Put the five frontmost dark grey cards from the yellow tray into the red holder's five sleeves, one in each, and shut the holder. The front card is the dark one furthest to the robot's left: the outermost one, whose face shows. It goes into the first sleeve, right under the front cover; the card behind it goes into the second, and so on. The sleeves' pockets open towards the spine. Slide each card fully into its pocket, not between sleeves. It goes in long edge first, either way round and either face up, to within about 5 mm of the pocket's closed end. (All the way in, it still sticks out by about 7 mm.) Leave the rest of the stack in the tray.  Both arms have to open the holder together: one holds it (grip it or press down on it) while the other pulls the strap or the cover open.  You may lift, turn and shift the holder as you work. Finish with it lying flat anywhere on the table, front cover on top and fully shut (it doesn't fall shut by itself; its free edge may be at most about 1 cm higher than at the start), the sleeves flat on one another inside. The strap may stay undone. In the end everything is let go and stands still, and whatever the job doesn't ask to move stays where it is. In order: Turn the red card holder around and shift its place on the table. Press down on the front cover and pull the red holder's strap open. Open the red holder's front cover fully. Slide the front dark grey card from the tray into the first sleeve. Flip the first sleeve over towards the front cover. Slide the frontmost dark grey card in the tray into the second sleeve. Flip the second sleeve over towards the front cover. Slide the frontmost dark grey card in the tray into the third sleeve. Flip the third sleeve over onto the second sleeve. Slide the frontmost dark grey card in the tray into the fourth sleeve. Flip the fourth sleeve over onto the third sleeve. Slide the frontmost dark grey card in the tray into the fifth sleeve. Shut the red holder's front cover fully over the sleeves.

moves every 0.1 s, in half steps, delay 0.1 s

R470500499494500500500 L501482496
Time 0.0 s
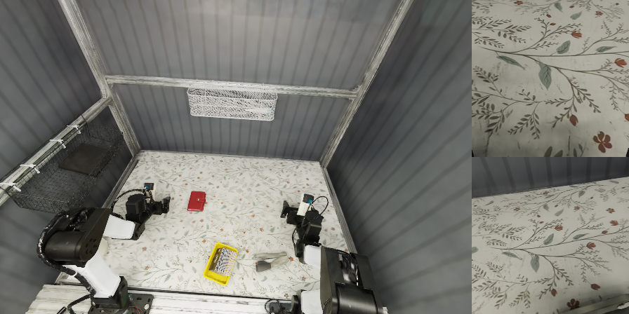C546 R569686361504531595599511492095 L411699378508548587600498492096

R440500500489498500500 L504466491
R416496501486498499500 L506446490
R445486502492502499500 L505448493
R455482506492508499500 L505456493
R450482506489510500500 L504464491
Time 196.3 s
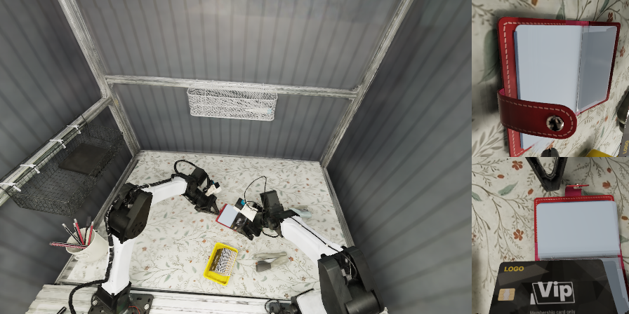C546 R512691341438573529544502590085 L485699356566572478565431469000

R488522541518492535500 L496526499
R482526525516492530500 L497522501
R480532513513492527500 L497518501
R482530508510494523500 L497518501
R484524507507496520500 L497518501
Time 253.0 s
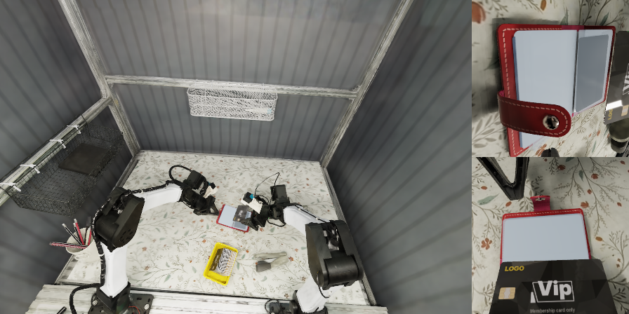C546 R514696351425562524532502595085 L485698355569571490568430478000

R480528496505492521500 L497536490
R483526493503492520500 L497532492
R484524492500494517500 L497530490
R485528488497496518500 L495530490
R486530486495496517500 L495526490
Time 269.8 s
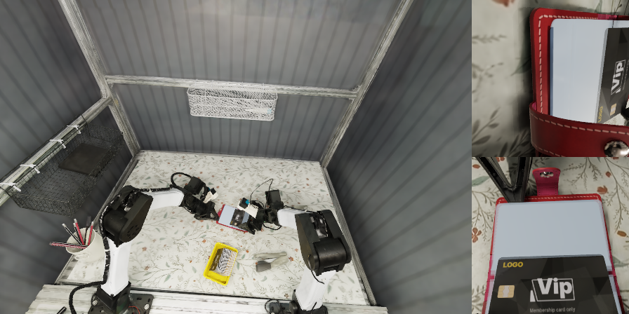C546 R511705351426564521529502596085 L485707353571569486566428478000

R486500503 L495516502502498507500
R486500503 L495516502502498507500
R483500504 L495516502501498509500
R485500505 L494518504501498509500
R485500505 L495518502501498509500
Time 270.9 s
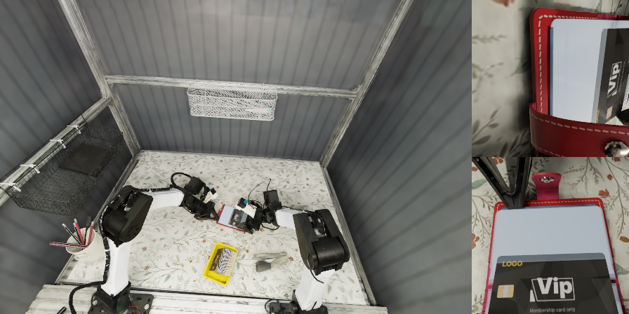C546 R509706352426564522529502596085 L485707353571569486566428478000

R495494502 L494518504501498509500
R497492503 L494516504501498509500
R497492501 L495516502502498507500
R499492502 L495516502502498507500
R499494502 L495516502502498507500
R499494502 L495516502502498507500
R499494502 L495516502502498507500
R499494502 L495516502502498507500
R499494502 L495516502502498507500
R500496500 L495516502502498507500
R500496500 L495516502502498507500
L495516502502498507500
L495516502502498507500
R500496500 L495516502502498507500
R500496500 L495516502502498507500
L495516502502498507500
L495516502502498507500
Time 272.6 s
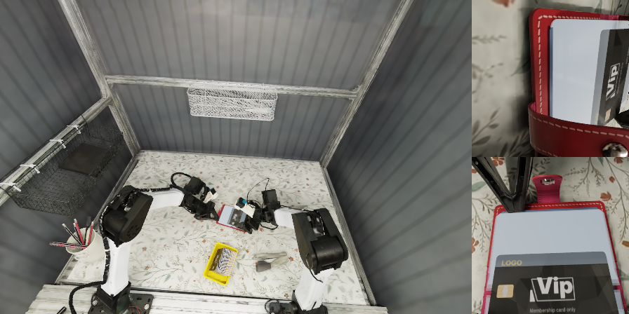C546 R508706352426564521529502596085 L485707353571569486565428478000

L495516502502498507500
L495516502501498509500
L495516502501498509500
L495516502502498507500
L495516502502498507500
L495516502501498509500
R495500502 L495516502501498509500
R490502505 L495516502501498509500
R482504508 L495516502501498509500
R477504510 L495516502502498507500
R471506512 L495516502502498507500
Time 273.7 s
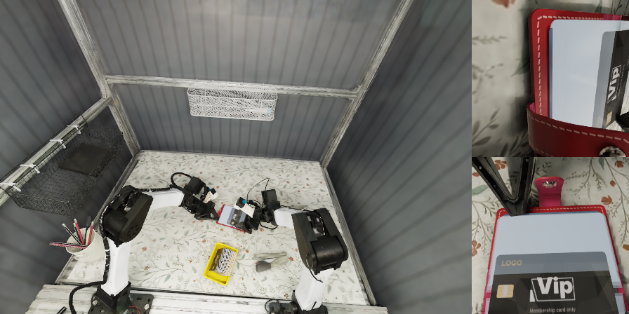C546 R508705352426563521528502596085 L485707353571569486565428478000

R469508514 L495516502501498509500
R474510511 L493516502501498509500
R477512510 L493516502501498509500
R479514509 L494516500501498509500
R477514508 L494516500501498509500
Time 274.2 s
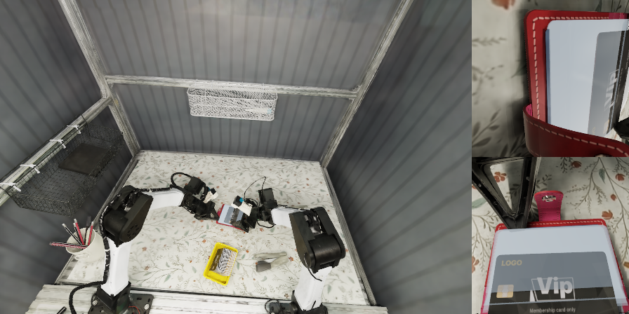C546 R504705353425563521528502596085 L485707354572569487565428478000

R477514508 L494516500501498509500
R477514510 L494516500501498509500
R477514508 L494516500501498509500
R480514507 L494516500501498509500
R482514508 L494516500501498509500
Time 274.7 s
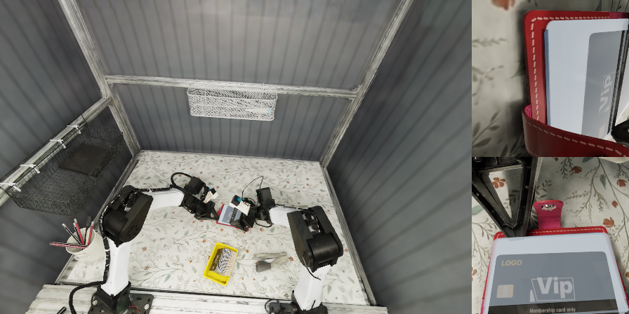C546 R502705354425563521528502596085 L485707354572569487565428478000

R483514506 L494516500499498508500
R483514506 L494516500499498508500
R484512507 L494516500499498508500
R485510505 L494516500499498508500
R487510506 L494516500499498508500
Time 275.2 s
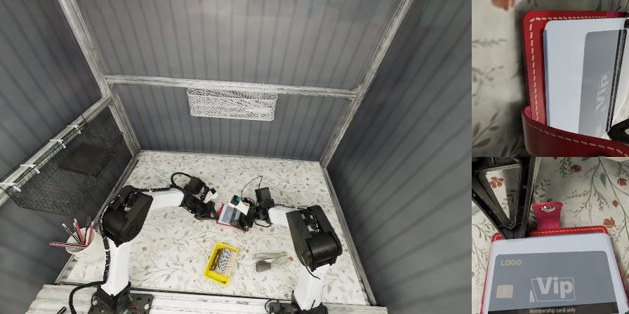C546 R502705354425563521528502596085 L485707354572569487565428478000

R488510504 L494516500499498508500
R488510504 L494516500499498508500
R488508504 L494516500499498508500
R490506505 L494516500499498508500
R490506503 L494516500499498508500
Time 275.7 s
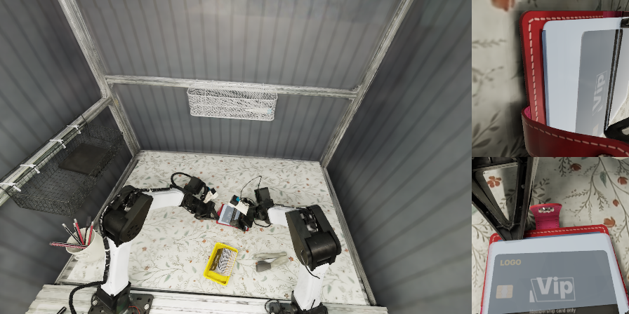C546 R502706354426564521529502596085 L485707354572569487565428478000

R490506503 L494516500499498508500
R490504503 L494516500499498508500
R490504503 L494516500499498508500
R491502501 L494516500499498508500
R493502502 L494516500499498508500
R493502502 L494516500499498508500
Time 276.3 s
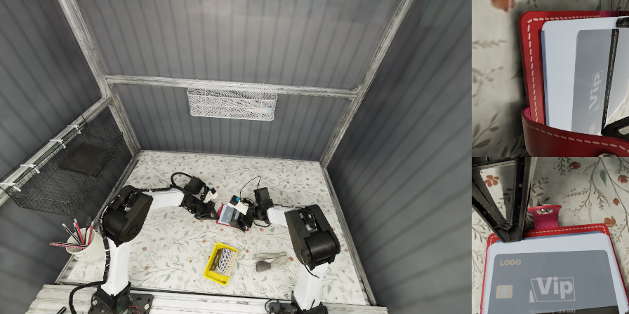C546 R501707355426564521530503595085 L485707354572569487565428478000

R493502502 L494516500499498508500
R493500502 L494516500499498508500
R493500502 L494516500499498508500
R493500502 L494516500499498508500
R494500500 L494516500499498508500
R494498500 L494516500499498508500
R496498500 L494516500499498508500
R496498500 L494516500499498508500
R496498500 L494516500499498508500
R496498500 L494516500499498508500
R496498500 L494516500499498508500
R496498500 L494516500499498508500
R496498499 L494516500499498508500
R496498499 L494516500499498508500
R496498499 L494516500499498508500
L494516500499498508500
R497498497 L494516500499498508500
R495498496 L494516500499498508500
R494498493 L494516500499498508500
R495498491 L494516500499498508500
R493498491 L494516500499498508500
R494498489 L494516500499498508500
R494498489 L494516500499498508500
R494498489 L494516500499498508500
R494498489 L494516500499498508500
R494498489 L494516500499498508500
R494498489 L494516500499498508500
R494498489 L494516500499498508500
R494498489 L494516500499498508500
R494498489 L494516500499498508500
R494498489 L494516500499498508500
R494498489 L494516500499498508500
R494498489 L494516500499498508500
R494498489 L494516500499498508500
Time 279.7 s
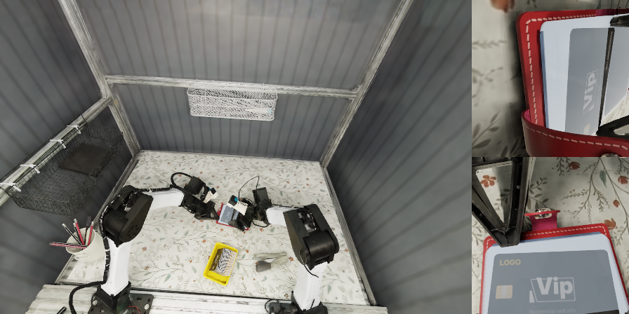C546 R500707355427565522530501595085 L485707354572569487565428478000

R494498489 L494516500499498508500
R494498489 L494516500499498508500
R494498489 L494516500499498508500
R494496489 L494516500499498508500
R494498489501496503500 L494516500499498508500
R492498486 L494516500499498508500
R492498486501492503500 L494516500499498508500
R492498486501492503500 L494516500499498508500
R492496486501494503500 L494516500499498508500
R492498486499494502500 L494516500499498508500
R492498486499494502500 L494516500499498508500
R492498486499494502500 L494516500499498508500
R492498486499494502500 L494516500499498508500
R492498486499494502500 L494516500499498508500
R492496486499494502500 L494516500499498508500
R492496486499494502500 L494516500499498508500
R492498486499494502500 L494516500499498508500
R492498486499494502500 L494516500499498508500
R492496486499494502500 L494516500499498508500
R492498486499494502500 L494516500499498508500
R492498486499494502500 L494516500499498508500
R492498486499494502500 L494516500499498508500
R491498484499494502500 L494516500499498508500
R490496481499494502500 L494516500499498508500
R491496479499494502500 L494516500499498508500
R490498477499494502500 L494516500499498508500
R490498477499494502500 L494516500499498508500
R490496477499494502500 L494516500499498508500
R490496477499494502500 L494516500499498508500
R490498477499494502500 L494516500499498508500
R490496477499494502500 L494516500499498508500
R490496477499494502500 L494516500499498508500
R490496477499494502500 L494516500499498508500
R490496477499494502500 L494516500499498508500
R490496477499494502500 L494516500499498508500
R490496477499494502500 L494516500499498508500
R490496477499494502500 L494516500499498508500
R490496477499494502500 L494516500499498508500
R490496477499494504500 L494516500499498508500
R490496477499494504500 L494516500499498508500
R490496477499494504500 L494516500499498508500
R487496478499490504500 L494518500499498508500
R485496477499488504500 L494522500499498508500
R484496476498484506500 L494522500499498508500
R482496476496482505500 L494522500499498508500
R480498475493480506500 L494522500499498508500
R480498475493478508500 L494522500499498508500
R478498474492478510500 L494522500499498508500
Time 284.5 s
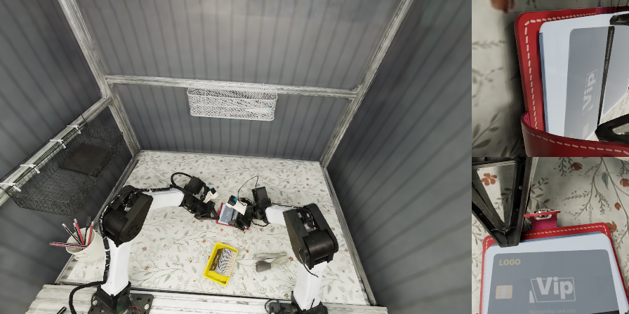C546 R500707356427566521527499596085 L485707354572568487565427478000

R477498472491478512500 L494522498499498508500
R479498470491480512500 L494522498499498508500
R480498469491482512500 L494522498499498508500
R480498469491484512500 L494522498499498508500
R480498469491484512500 L494522498499498508500
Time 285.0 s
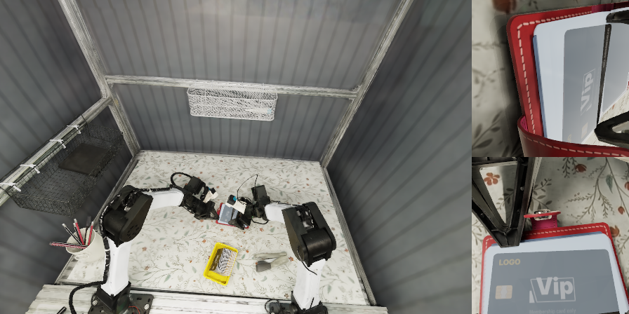C546 R500707356427566518524500597085 L485707354572568487565427478000

R480498469491484512500 L494522498499498508500
R480498469491484512500 L494522498499498508500
R480496469491484512500 L494522498499498508500
R480496469491484512500 L494522498499498508500
R480498469491486512500 L494522498499498508500
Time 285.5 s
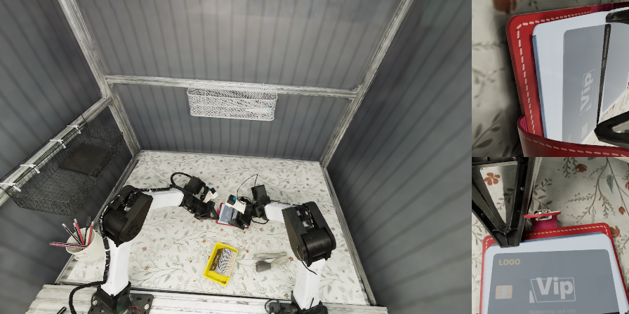C546 R500707356427566518524500597085 L485707354572568487565427478000

R481498467491486512500 L494522498499498508500
R481498467493486512500 L494522498499498508500
R481496467493486512500 L494522498499498508500
R481496467493486512500 L494522498499498508500
R481496467493486512500 L494522498499498508500
R481498467493486512500 L494522498499498508500
R483496472494488510500 L494522498499498508500
R485494477494488509500 L494522498499498508500
R488492480495490507500 L494522498499498508500
R491490486498492506500 L494522498499498508500
R492490488498494506500 L494522498499498508500
R495488491499496504500 L494522498499498508500
R497486497499498502500 L494522498499498508500
R500486500502498501500 L494522498499498508500
R500486500 L494522498499498508500
R500486500 L494522498499498508500
R500486500 L494522498499498508500
R500486500 L494522498499498508500
R500486500 L494522498499498508500
R500486500 L494522498499498508500
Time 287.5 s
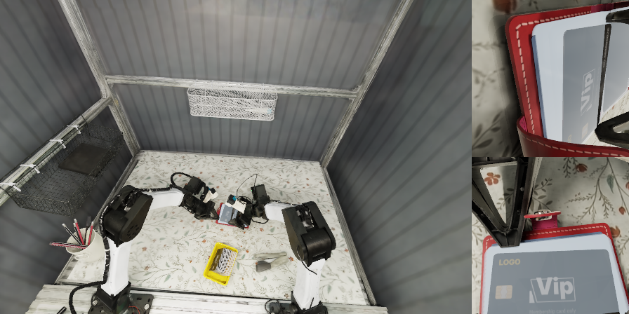C546 R500707356427566517523501597085 L485707354572568487565427478000

R500488500 L494522498499498508500
R500488500 L494522498499498508500
R500488500 L494522498499498508500
R500488500 L494522498499498508500
R500490500 L494522498499498508500
R500492500 L494522498499498508500
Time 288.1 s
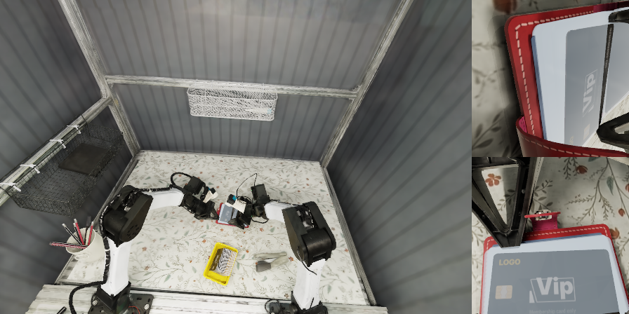C546 R499707356427566517523500597085 L485707354572568487565427478000

R500494500 L494522498499498508500
R500496500 L495522496501498509500
L494522498501498509500
L494522498499498508500
L495522496499498508500
L495522496501498509500
L495522496501498509500
L495522496499498508500
L495522496499498508500
L495522496499498508500
L494522498501498509500
R498498499 L495522496501498509500
R498498499499496502500 L495522496499498508500
R496500499499494502500 L495522496499498508500
R494500498499492502500 L495522496501498509500
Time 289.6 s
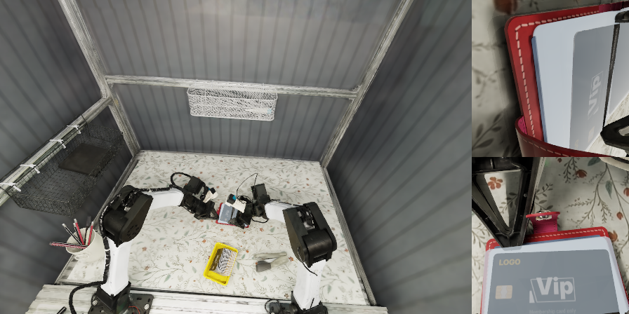C546 R499705357427566517522500598085 L485707354572568487565427478000

R494506498498492499500 L495522496501498509500
R495510496498492499500 L495522496501500509500
R495514496498490499500 L498522495501500509500
R496518494498490499500 L498522495501500509500
R496520494496488499500 L498522495501500509500
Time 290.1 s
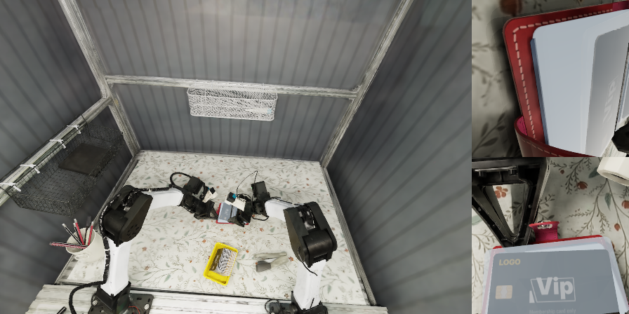C546 R499703357425565515519499598085 L485707354572568487565427479000

R494524493496488499500 L498522495501500509500
R492526493496488499500 L498522495501500509500
R495528491496492499500 L498522493501500509500
R495530490496492499500 L498522493501500509500
R497530490496494499500 L498522493501500509500
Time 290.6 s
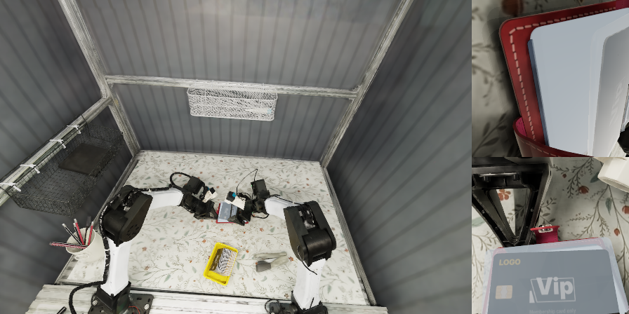C546 R498702358425565513516499599085 L484707355572568487565427479000

R497530490496494499500 L498522493501500509500
R497526490496494499500 L498522493501500509500
R498524488 L498522493501500509500
R498520488 L500522494501500509500
R498518488 L500522494501500509500
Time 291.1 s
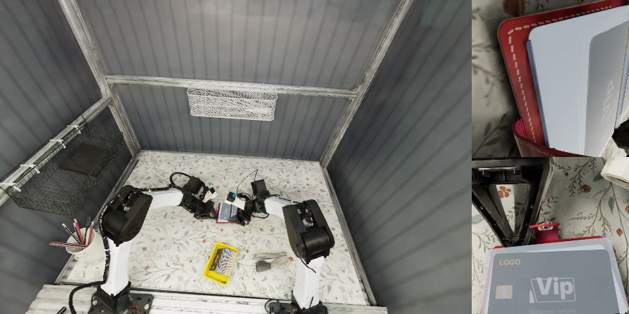C546 R498703358424564512514499599085 L484707355572568488565427479000

R498516488 L498522493501500509500
R498516488 L500522494501500509500
R498516488 L500522494501500509500
R498516488 L500522494501500509500
R498516488 L500522494501500509500
R498516488 L500522494501500509500
R498516488 L500522494501500509500
R498516488 L498522493499500508500
R498516488495500496500 L500522494499500508500
R497516486494500498500 L500522494501500509500
R498516484494498498500 L500522494501500509500
R497516481494498500500 L500522494501500509500
R495516479492498499500 L500522494499500508500
R494516476491496501500 L500522494499500508500
R493514474491496501500 L500522494501500509500
R494514472490496503500 L500522494501500509500
R493514469490496503500 L500522494499500508500
R493514469490496503500 L500522494499500508500
R493514469488496502500 L500522494499500508500
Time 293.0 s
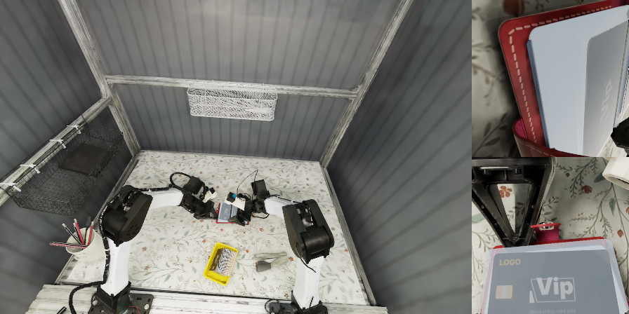C546 R498704358424563511513498599085 L484707355572568488565427479000

R493514469488496502500 L500522494499500508500
R493514469488496502500 L500522494499500508500
R493514469488496502500 L500522494499500508500
R493514469488496502500 L500522494499500508500
R493514469488496502500 L500522494499500508500
R493514469488496502500 L500522494499500508500
R493514469488496502500 L500522494499500508500
R493514469488496502500 L500522494499500508500
R493514469488496502500 L500522494499500508500
R493514469488496502500 L500522494499500508500
R493514469488496502500 L500522494499500508500
R493514469488496502500 L500522494499500508500
R493514469488496502500 L500522494499500508500
R493514469488494502500 L500522494499500508500
R493514469488494502500 L500522494499500508500
R494514467488492502500 L500522494499500508500
R494514467489490500500 L500522494499500508500
R492514467489490500500 L500522494499500508500
R492514465489488500500 L500522494499500508500
R494514465487488499500 L500522494499500508500
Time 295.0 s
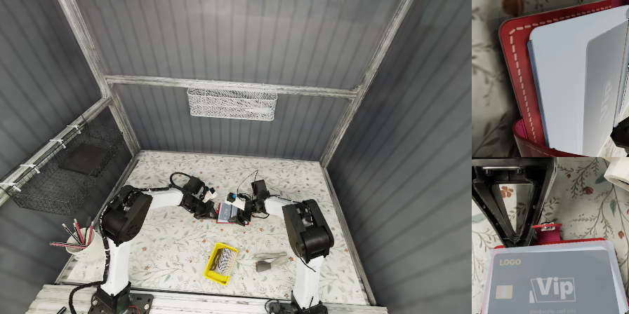C546 R498704358423563511512498599085 L484707355572568488565427478000

R494514465487490499500 L500522494499500508500
R494514465487490501500 L500522494499500508500
R494514465487492501500 L500522494499500508500
R494514465487492501500 L500522494499500508500
R494514465487492499500 L500522494498500510500
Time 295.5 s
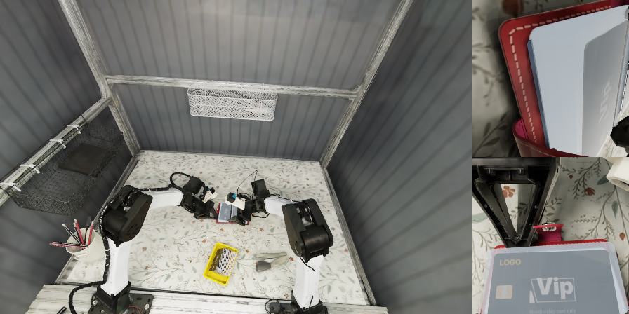C546 R498704358423563510511498599085 L484707355572568488565427478000

R494514465487494499500 L500522494498500510500
R494514465487494499500 L500522494498498510500
R494514465487494499500 L500522494498498510500
R494514465487494499500 L500522494498498510500
R494514465487494499500 L500522494498498510500
R494514465487494499500 L500522494498498510500
R494514465487494499500 L500522494498498510500
R494514465487494499500 L500522494498498510500
R494514465487494499500 L500522494498498510500
R495510474489496500500 L500522494498498510500
R496508483494496500500 L500522494498498510500
R499504491496498500500 L500522494498498510500
R500500500500500500500 L500522494498498510500
L500514496500500506500
L500504496
L500496496499500502500
L499488497
L503488497499492502500
L508488497499482504500
L510486495498474506500
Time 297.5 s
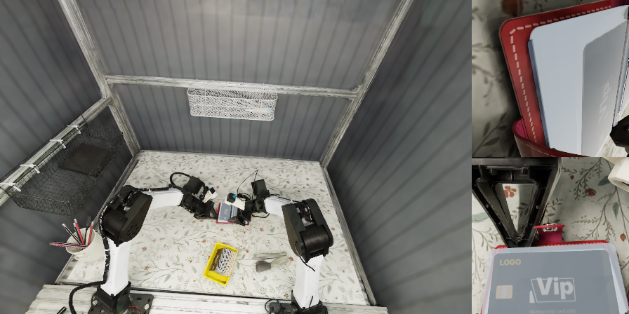C546 R498704358423563510510497599085 L484707355572568488565427479000

L515484495500468506500
L517484494498468506500
L519484495498466506500
R501502498496502500514 L519484497497476503500
R499502497496502500511 L519484497499486502500
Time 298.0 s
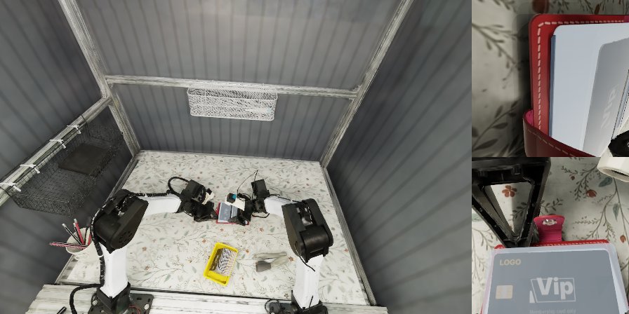C546 R498704358422562509508496600087 L484707355570572501572431492000

R502502501496504499507 L517484494499494497500
R520510514498510493500 L511484494
R527512519499512491500 L509484493
R526512517499512491500 L509484493
R524512516499510491500 L509484493
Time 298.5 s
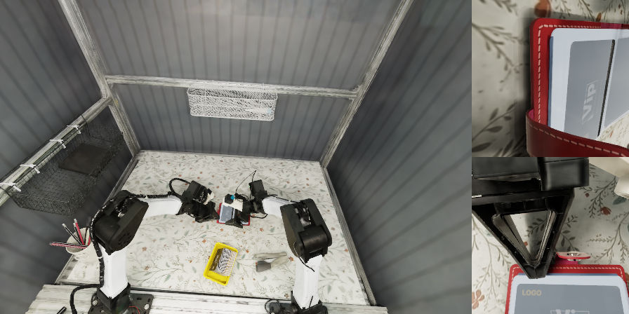C546 R495702356420559506505497600095 L485707355569573504573431495000

R520510510499508491500 L509484493
R520506504500504494500 L507484492
R522504498 L505484493
R532494495 L509482493
R537486493 L514478497
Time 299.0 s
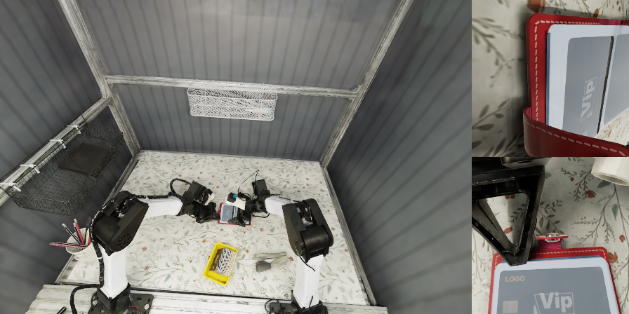C546 R499704358422562509510497599095 L487707354569572504573431496000

R545478490497494497500 L511478500
R546470488499490497500 L506480507
R539464489500488500500 L503480510
R532464485500488500500 L502480512
R521466480499488502500 L502480512
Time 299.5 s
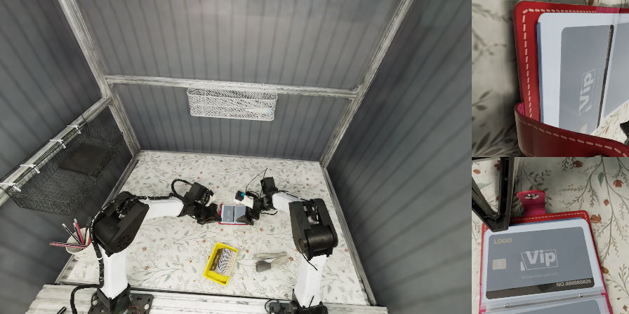C546 R508703359425565509511499599095 L488706352569573503573431496000

R514468480499488504500 L502480512
R511466483500488504500 L502480512
R510466485500488506500 L503480514
R512468485500490506500 L503482514505500498500
R510472485500490506500 L505486510
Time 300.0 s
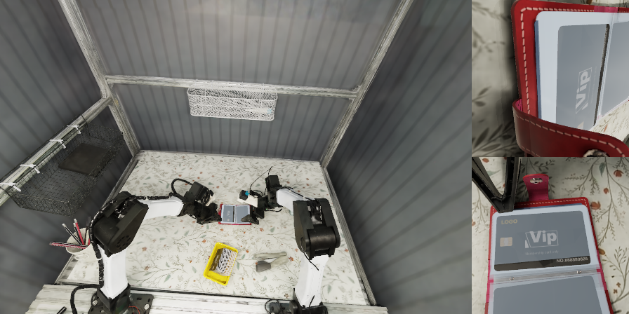C546 R513701359426567505508500600095 L488705353569573503573431496000

R507476483500492506500 L502492505
R500478483500492506500
R495478485500492506500
R492478486500494506500
R492478488500494506500
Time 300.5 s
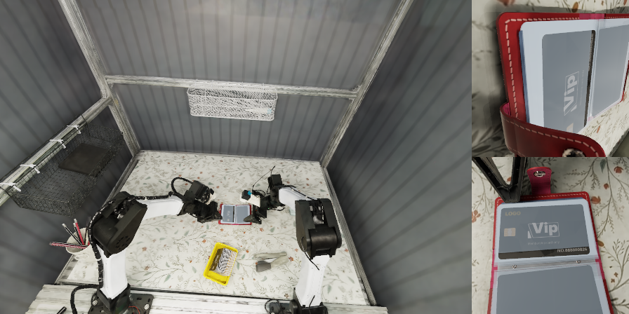C546 R515701359426567504506500600095 L488704353569572503572431495000

R494480489500494506500
R494480489500494506500
R493480491502496507500
R494484493
R497488497
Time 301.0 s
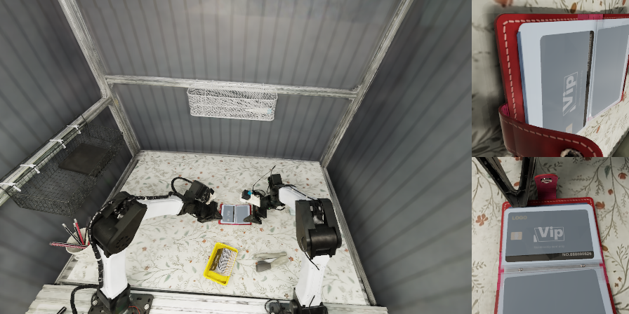C546 R515699358425566502504501600095 L489704353569572504572431495000

R499490497
R499494497
hold
R501502498
R501506496
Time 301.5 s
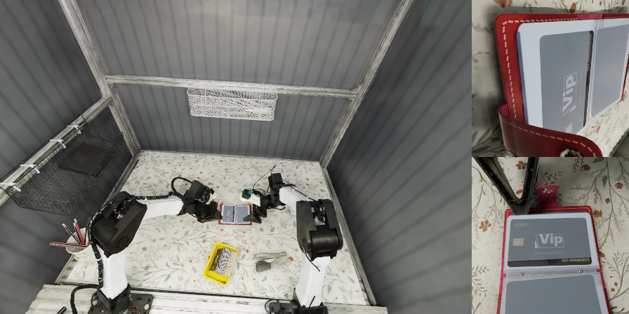C546 R514697358424564503504500600095 L489704353569572504572431494000

R501506496
R501506496
R501504498
hold
hold
